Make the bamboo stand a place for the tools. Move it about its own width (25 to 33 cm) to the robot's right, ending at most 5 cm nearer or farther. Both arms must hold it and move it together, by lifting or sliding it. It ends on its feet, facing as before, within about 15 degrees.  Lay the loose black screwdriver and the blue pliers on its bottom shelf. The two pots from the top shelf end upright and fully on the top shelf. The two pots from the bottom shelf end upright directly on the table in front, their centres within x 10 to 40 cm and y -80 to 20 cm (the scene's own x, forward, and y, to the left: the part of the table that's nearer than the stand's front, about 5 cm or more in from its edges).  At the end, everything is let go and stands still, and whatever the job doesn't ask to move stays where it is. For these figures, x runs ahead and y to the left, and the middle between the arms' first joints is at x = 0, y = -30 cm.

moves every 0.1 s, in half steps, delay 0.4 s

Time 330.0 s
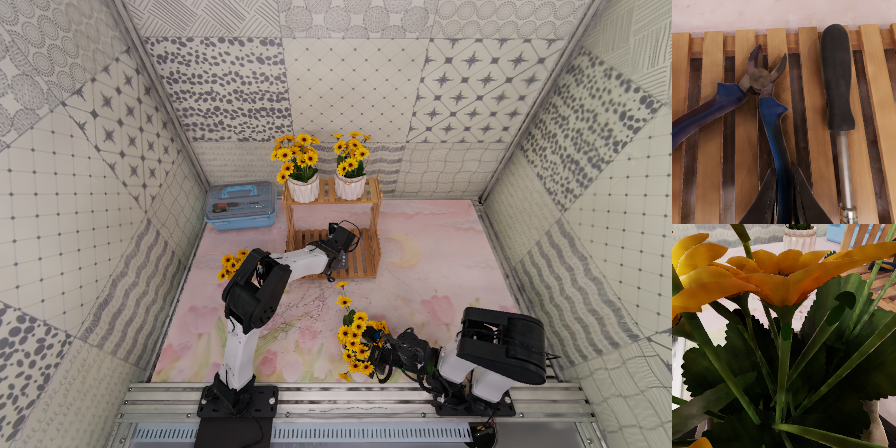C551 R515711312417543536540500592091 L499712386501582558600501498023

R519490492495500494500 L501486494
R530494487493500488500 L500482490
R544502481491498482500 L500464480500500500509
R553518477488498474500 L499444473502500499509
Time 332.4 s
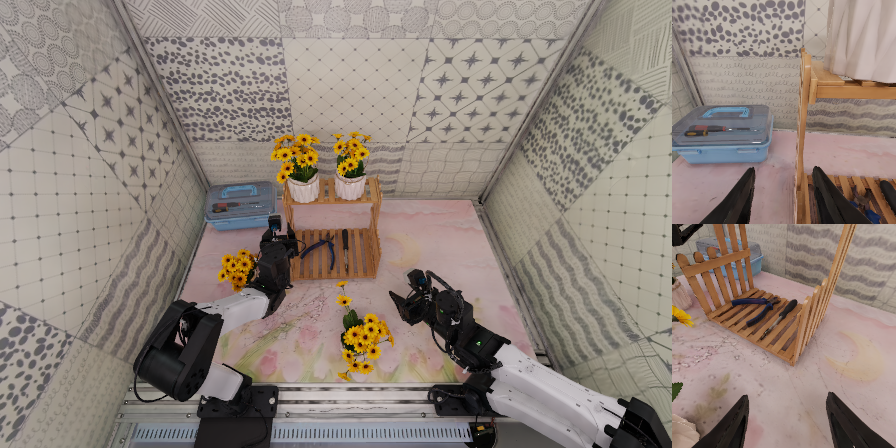C551 R545681344453539579585494553061 L460665385487508599599503513047

R482406630542550525500 L513478533510510497500
R488420621536544523500 L514480525510510497500
R498444608525530516500 L513478510510510497500
R505466600519520511500 L511476504510508497500
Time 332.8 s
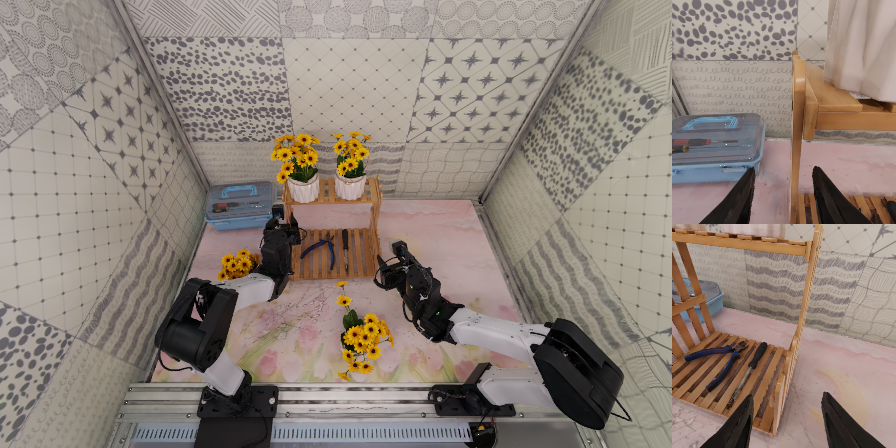C551 R537671370477519595596492525053 L461665397491506599600502509047

R513482591512512506500 L510474500510508497500
R508494582507506502500 L510474500509508498500
R498498570 L510476500509508498500
R494498563 L510476500509508498500
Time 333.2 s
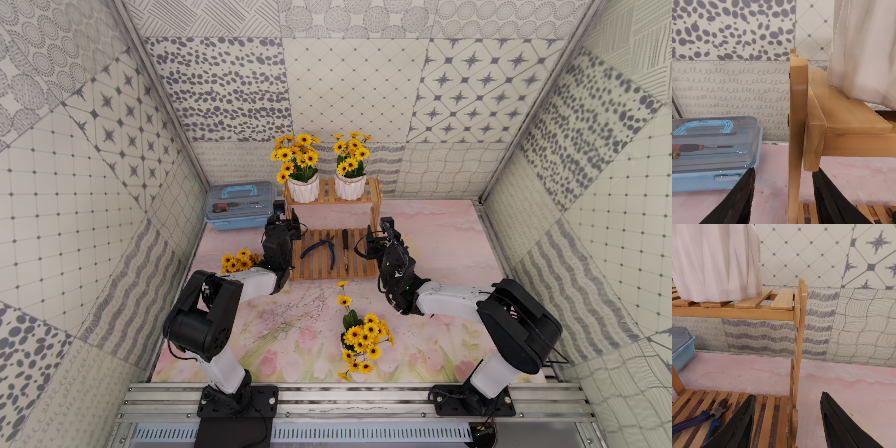C551 R533663387491505599600499509053 L462665400492505600600502508047

R492502549 L508476501509506498500
R492508539 L506480501506504498500
R494510525 L503484500
R495508519 L499490498
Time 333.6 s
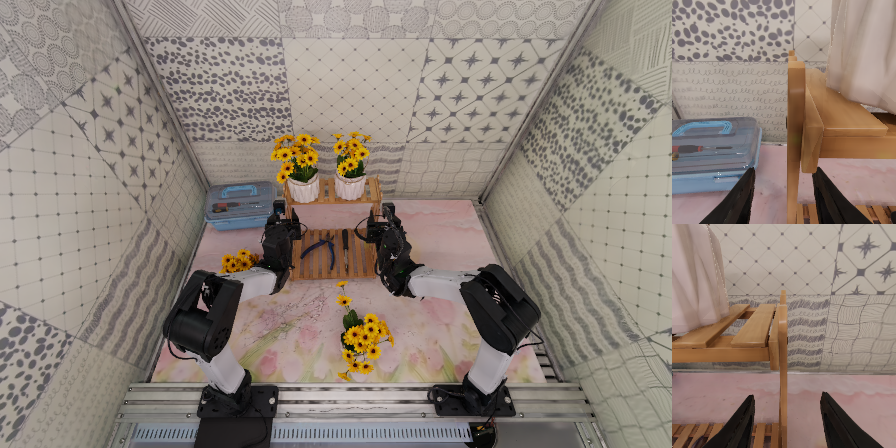C551 R535662397496503600600500504053 L462665400493505600600502507047

R497508515 L499494498
R498508514 L498494497
R498508514 L499494498
R498508514 L498494497
